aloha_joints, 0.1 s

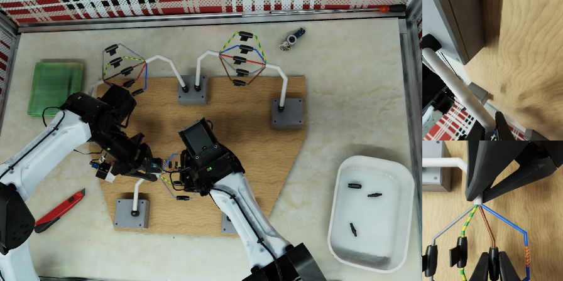R joints 31 94 59 -28 -23 -53, 292 -56 92, 16 54 -82, 99 -7 14, 10. L joints -28 128 101 -77 43 -118, 283 25 85, -48 -51 -71, 85 -5 -53, 10. Camera 123 -238 942, 26 14 -95, 0 -99 -14
[-0.487, 2.239, 1.763, -1.349, 0.743, -2.065, 0.12, 0.539, 1.645, 1.023, -0.496, -0.403, -0.927, 0.12]

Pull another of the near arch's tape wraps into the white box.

[-0.487, 2.239, 1.763, -1.349, 0.743, -2.065, 0.00, 0.455, 1.606, 0.896, -0.319, -0.612, -0.950, 0.00]
